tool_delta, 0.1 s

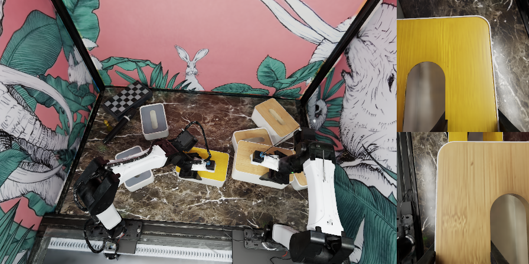R 258 759 282, -48 87 11, 22 0 98, 46. L 31 877 318, 58 81 -12, -22 2 -97, 43. Camera 988, 2 86 51, 100 -3 0

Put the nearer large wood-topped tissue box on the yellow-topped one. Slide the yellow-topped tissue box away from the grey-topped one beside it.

R500500500500500500454 L479505522497497498457
